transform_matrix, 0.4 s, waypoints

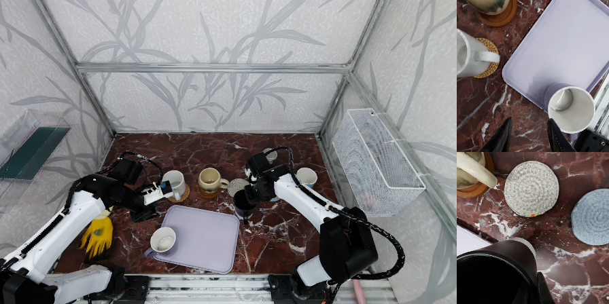R 285 -164 118, 25 16 -95, 30 -95 -7, 8. L 208 185 171, 16 -36 -92, -90 -43 1, 39. Camera -124 -62 877, 64 0 -77, 0 -100 0
right matrix: 0.919 0.301 0.255 0.285 0.268 -0.951 0.156 -0.164 0.289 -0.075 -0.954 0.118; gripper: 0.008
left matrix: 0.395 -0.905 0.161 0.208 -0.831 -0.426 -0.358 0.185 0.392 0.007 -0.920 0.171; gripper: 0.039

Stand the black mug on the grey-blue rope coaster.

right matrix: 0.944 0.202 0.260 0.355 0.170 -0.975 0.142 -0.249 0.282 -0.090 -0.955 0.116; gripper: 0.000
left matrix: 0.394 -0.905 0.162 0.208 -0.830 -0.426 -0.359 0.185 0.394 0.007 -0.919 0.171; gripper: 0.040
